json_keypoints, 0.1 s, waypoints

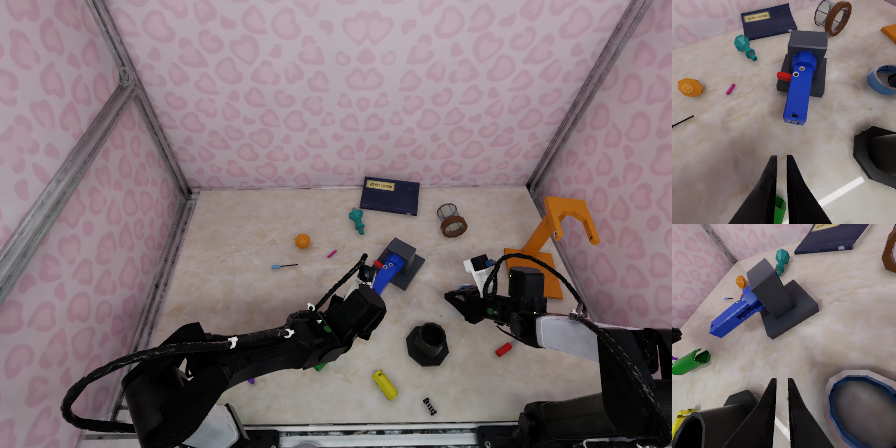R 311 -201 67, 55 64 -54, 48 -76 -43, 12. L 275 30 107, 69 -27 -67, -41 -91 -6, 12. Camera -108 85 871, 63 -1 -78, -1 -100 0
{"right": {"points": [245.6, -278.6, 131.0, 303.3, -188.9, 73.6, 318.8, -213.6, 59.8]}, "left": {"points": [191.6, 62.7, 186.9, 268.1, 15.9, 105.7, 281.1, 44.6, 107.5]}}

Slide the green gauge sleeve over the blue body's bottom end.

{"right": {"points": [245.2, -278.6, 130.1, 302.8, -189.0, 72.6, 318.0, -213.0, 59.0]}, "left": {"points": [169.2, 97.1, 189.2, 226.2, 28.5, 101.3, 261.2, 90.5, 104.5]}}
